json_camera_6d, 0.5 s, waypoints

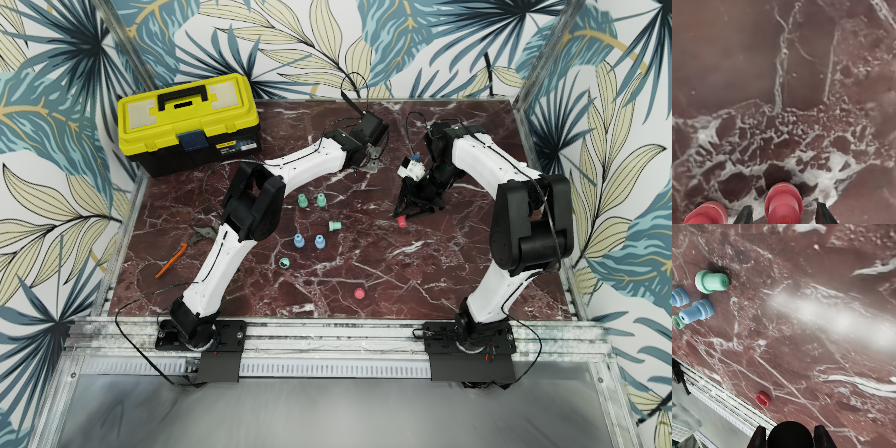R 156 -22 874, -49 56 67, 86 19 48, 24. L 76 -183 1025, 17 -13 98, 97 21 -14, 31. Camera 879, -2 -46 -89
{"right": {"position": [0.156, -0.022, 0.874], "rotation": [-0.143, -0.808, 0.572, 0.860, 0.185, 0.476], "gripper": 0.024}, "left": {"position": [0.076, -0.183, 1.025], "rotation": [0.187, -0.968, -0.166, 0.967, 0.211, -0.144], "gripper": 0.031}}

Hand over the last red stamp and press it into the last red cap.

{"right": {"position": [0.156, -0.022, 0.874], "rotation": [-0.138, -0.814, 0.565, 0.861, 0.183, 0.474], "gripper": 0.000}, "left": {"position": [0.058, -0.178, 0.948], "rotation": [0.245, -0.904, -0.349, 0.955, 0.288, -0.076], "gripper": 0.032}}
